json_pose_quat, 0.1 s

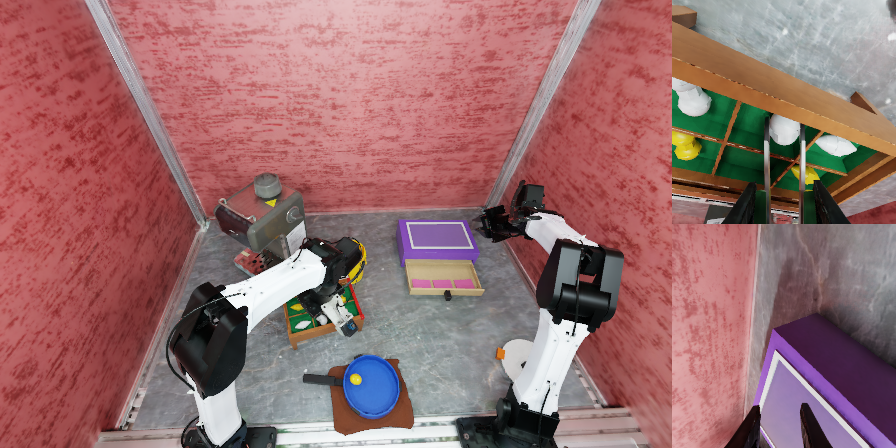R 536 -412 134, 67 23 -71, -67 -24 -71, 23. L 277 107 117, 16 16 -97, -64 77 3, 35. Camera -99 62 803, 70 -1 -71, -4 -100 -2
{"right": {"position": [0.536, -0.412, 0.134], "rotation": [0.309, -0.756, 0.532, -0.224], "gripper": 0.023}, "left": {"position": [0.277, 0.107, 0.117], "rotation": [0.101, -0.339, 0.934, 0.051], "gripper": 0.035}}

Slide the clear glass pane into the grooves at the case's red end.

{"right": {"rotation": [0.309, -0.757, 0.531, -0.224], "gripper": 0.024}, "left": {"position": [0.280, 0.104, 0.119], "rotation": [0.105, -0.339, 0.934, 0.040], "gripper": 0.032}}
